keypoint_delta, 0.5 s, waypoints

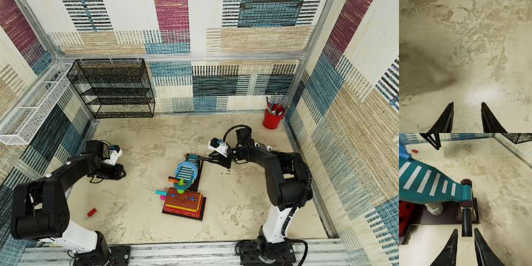R 41 777 487, -84 51 16, 19 0 98, 24. L -377 822 432, 20 93 30, 98 -16 -15, 36. Camera 881, -1 77 63, 100 2 0

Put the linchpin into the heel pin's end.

R500500500501500504499500496 L475487452442527408442505443
